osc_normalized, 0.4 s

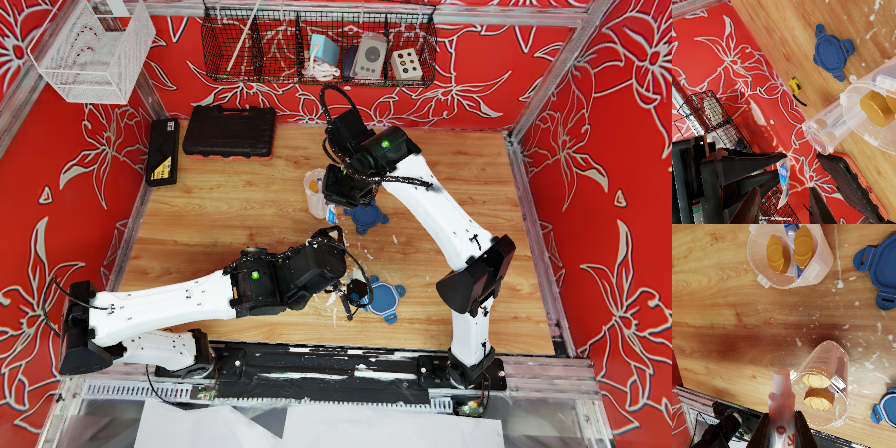R 312 7 239, 14 39 -91, -6 -91 -40, 17. L 219 4 253, 82 -32 -47, -24 55 -80, 29. Camera -112 -10 908, 48 1 -88, 4 -100 1

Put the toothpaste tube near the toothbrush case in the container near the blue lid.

[0.004, -0.002, -0.002, -0.005, -0.003, 0.001, 1.00, 0.079, -0.006, -0.010, 0.011, -0.013, 0.011, 0.35]
